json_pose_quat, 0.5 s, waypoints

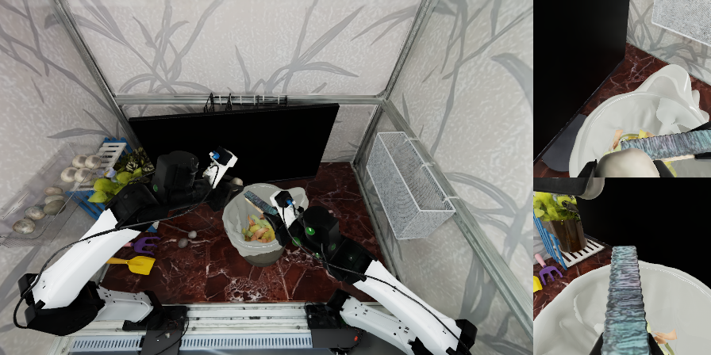R 212 -79 340, 66 70 -28, 73 -69 0, 23. L 256 18 420, 56 -67 -48, -76 -65 1, 38. Camera -122 -65 894, 65 -1 -76, -1 -100 0
{"right": {"position": [0.212, -0.079, 0.340], "rotation": [0.237, -0.737, -0.316, -0.549], "gripper": 0.023}, "left": {"position": [0.256, 0.018, 0.420], "rotation": [0.220, 0.781, -0.358, 0.461], "gripper": 0.038}}

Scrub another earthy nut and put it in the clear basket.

{"right": {"position": [0.213, -0.079, 0.343], "rotation": [0.242, -0.727, -0.312, -0.562], "gripper": 0.000}, "left": {"position": [0.244, 0.188, 0.427], "rotation": [0.076, 0.861, -0.127, 0.486], "gripper": 0.000}}
